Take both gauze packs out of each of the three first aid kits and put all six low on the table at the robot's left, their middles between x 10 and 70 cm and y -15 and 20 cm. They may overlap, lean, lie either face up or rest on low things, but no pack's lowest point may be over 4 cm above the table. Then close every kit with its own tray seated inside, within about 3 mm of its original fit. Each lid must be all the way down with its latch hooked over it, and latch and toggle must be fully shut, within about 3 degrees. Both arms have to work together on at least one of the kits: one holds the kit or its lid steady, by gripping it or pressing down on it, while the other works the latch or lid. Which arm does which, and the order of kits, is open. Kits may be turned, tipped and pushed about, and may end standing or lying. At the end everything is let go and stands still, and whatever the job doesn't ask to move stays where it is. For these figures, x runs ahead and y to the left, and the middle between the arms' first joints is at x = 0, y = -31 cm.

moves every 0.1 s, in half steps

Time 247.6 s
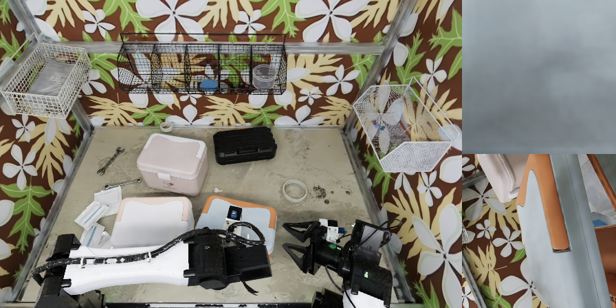C551 R532667316427539556508586450063 L499674312512585552597500477030

R501508508496500502500 L509466513492502501500
R503510508 L511474511
R503510506 L513478509
R503510506494502502500 L511484509
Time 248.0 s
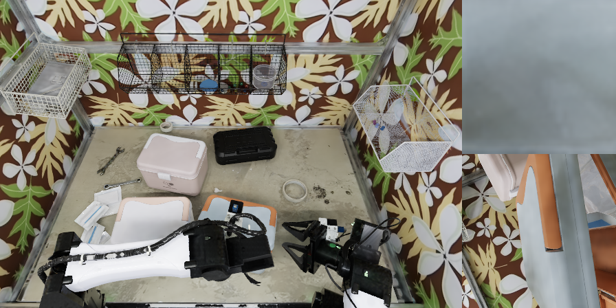C551 R532667317427539555508586450063 L499672313511586549597501477030

R504510504 L511486507
R504510504 L511488507
R504510502 L511488507
R502508502 L511488507
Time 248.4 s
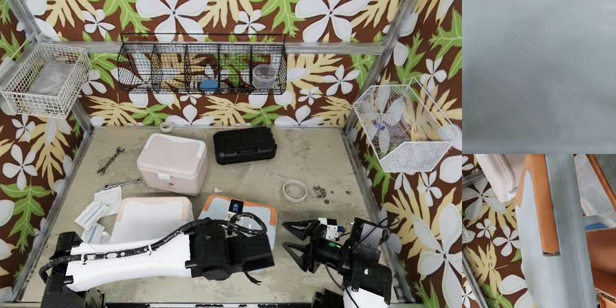C551 R532668317426540555508585449063 L499672313511587549597501477030

R502506500 L511488507
L510492505
L508494505
L508494503
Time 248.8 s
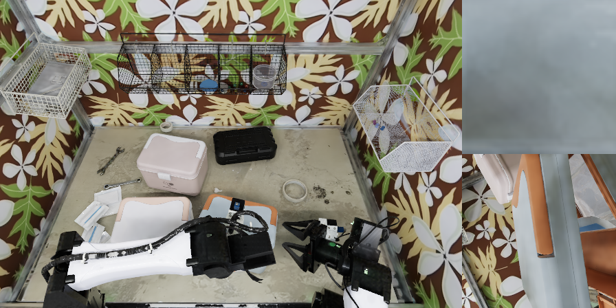C551 R532668317427540555508585448063 L500671314511587549597501476030

L508494503
L506496502
L504496500
L504498500
L504498500
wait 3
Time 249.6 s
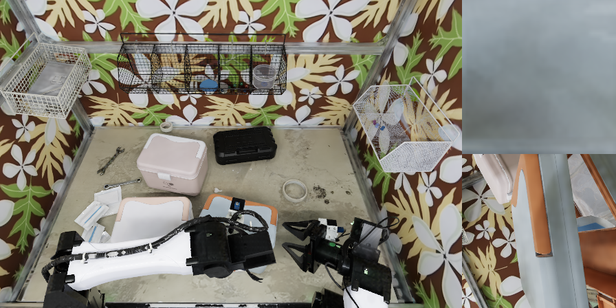C551 R532668317427540555508585448063 L500671314511587549597501476030

hold
hold
hold
hold
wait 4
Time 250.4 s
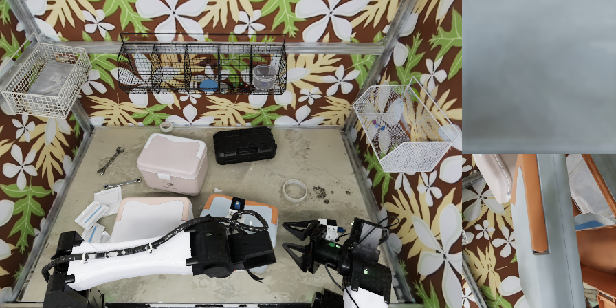C551 R532668317427540555508585448063 L500670314511586549597501476030

hold
R501498514502504500500
R502498526502510500500
R493500538504512500500
R484500545506512500500
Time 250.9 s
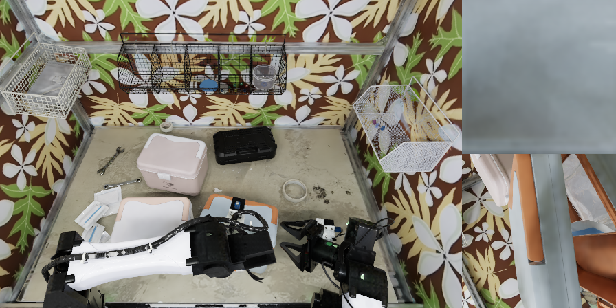C551 R530670318427541555508585448063 L500670314511586549597501476030

R476502544506510500500
R476500544506510502500
R483490539506508502500
R489484533506508502500
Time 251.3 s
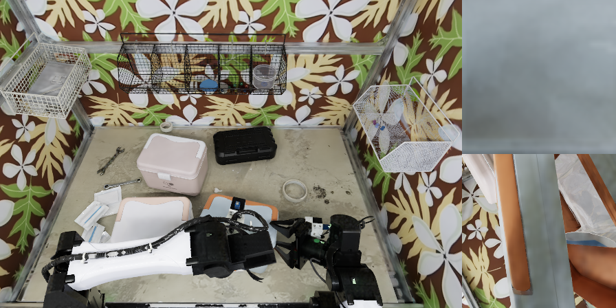C551 R525673321426541553509584447063 L500670314511586549597501476030

R496480528506506500500
R498482520
R503484516
R503482514504504500500
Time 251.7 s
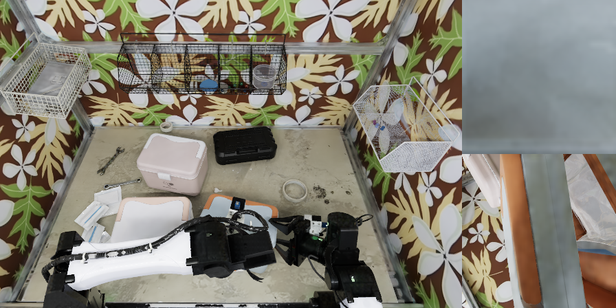C551 R524673322426542553509584446063 L500670314511586549597501476030

R501480514506502500500 L498494500508498497515
R501480514506502500500 L498488500515494493515
R499476510506500504500 L493484487527494490510
R498472506505498506500 L486482471531496488500
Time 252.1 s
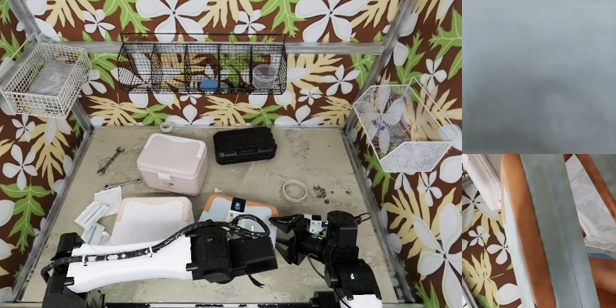C551 R525673323427542553508583445063 L501669314513580558597501478045

R496468504499496514500 L479484458531500490500
R494468500490494519500 L479480460527500490500
R496464504480492528500 L480488474514508501500
R498462506473492536500 L481498484505514510500
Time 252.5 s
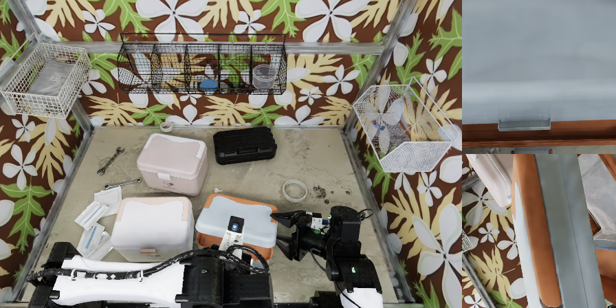C551 R525670325423539551502580440063 L501667308517572567597502474045

R501458514460490543478 L480508500493538534500
R502454520454490546478 L477512510486560553500
R504450528446490548486 L474512526478586568500
R504452530444490548500 L473512532472604576500
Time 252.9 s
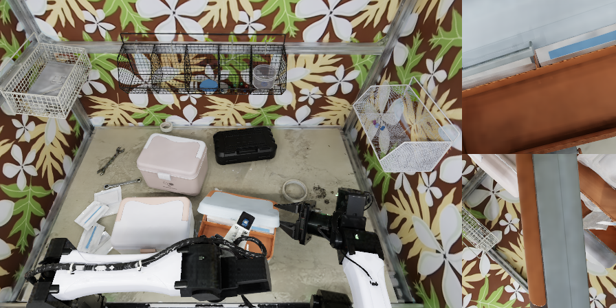C551 R527664332416535541488562423041 L499668313514577562585523452045

R505458533440492545500 L477504532468620572500
R507466533438492543500 L482500527467630566500
R508472531441492539500 L482500525469638556500
R508476529443492537500 L484500523472640546500
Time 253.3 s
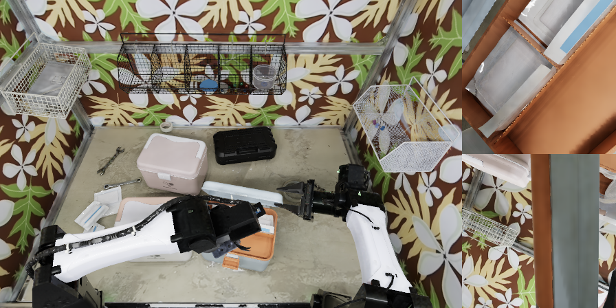C551 R529660342409530529482535408040 L495668324514589544539536415045

R504482520453494530500 L486502521475632534500
R503484514462496525500 L490500519478622524500
R502486502474498520500 L495502510481594514500
R502488500483498517500 L502506500481570509500
